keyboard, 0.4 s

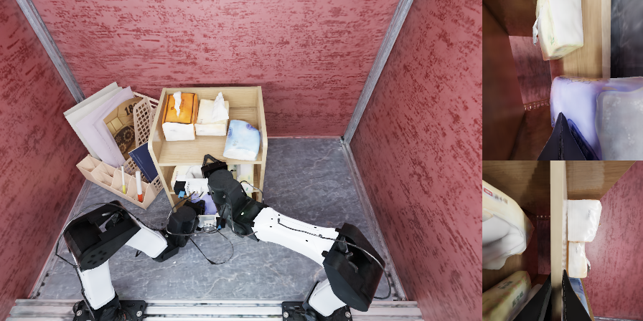R -99 587 490, -36 8 93, -3 -100 8, 14. L -147 837 491, 26 36 90, -8 93 -35, 0. Camera 905, 0 77 64, 100 0 0

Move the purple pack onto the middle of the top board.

R> x4 L> r30
